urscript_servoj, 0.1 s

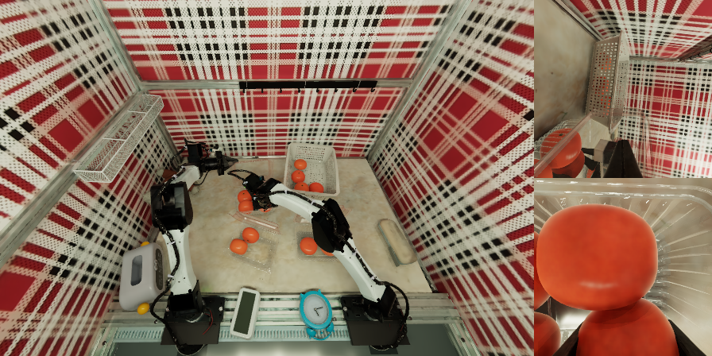R joints 46 144 126 -56 17 35, 413 64 37, 38 -1 -92, 14 -99 7, 65. L joints 6 135 106 -6 72 -58, 564 203 176, 34 -92 -19, 9 -16 98, 0. Camera -51 54 796, 64 0 -77, -1 -100 0
servoj([0.8035, 2.5183, 2.2055, -0.9753, 0.2883, 0.6119]) # right
rq_move(80) # right
servoj([0.0983, 2.3533, 1.8420, -0.1021, 1.2494, -1.0061]) # left
rq_move(255) # left

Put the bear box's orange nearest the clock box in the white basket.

servoj([0.8116, 2.4647, 2.2417, -1.0274, 0.2914, 0.6176]) # right
rq_move(98) # right
